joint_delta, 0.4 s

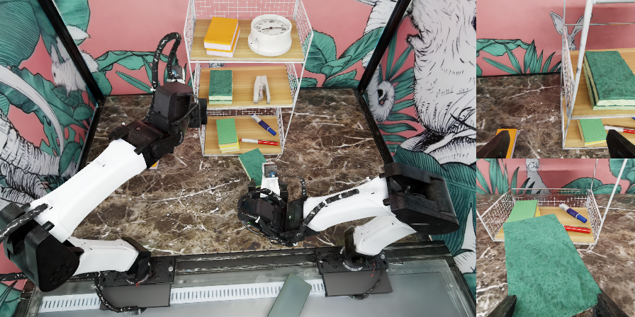R joints 77 82 33 0 66 49, 211 -63 135, 95 4 -32, 4 -100 -3, 63. L joints -36 71 66 -22 -32 -14, 354 148 323, 92 -4 -39, -5 -100 -1, 86. Camera -190 38 838, 57 -4 -82, -6 -100 0

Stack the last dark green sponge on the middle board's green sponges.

R488538625399529520459 L563442356614568533501
